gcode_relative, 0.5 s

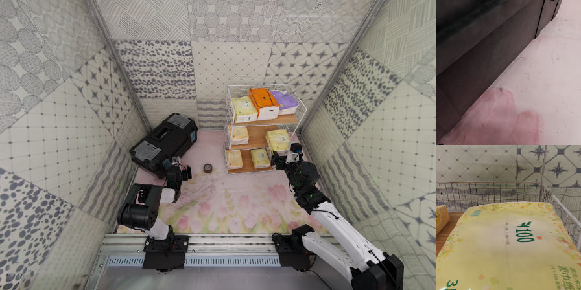R 333 -228 307, 99 11 -5, 11 -99 1, 81. L 378 289 62, 88 7 -47, 9 -100 3, 93. Camera -119 76 892, 63 -1 -77, 0 -100 1

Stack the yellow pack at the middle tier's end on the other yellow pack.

T1 G91 G1 X-58.5 Y3.2 Z-14.2 A1.4 B-1.9 C0.6 S40.0
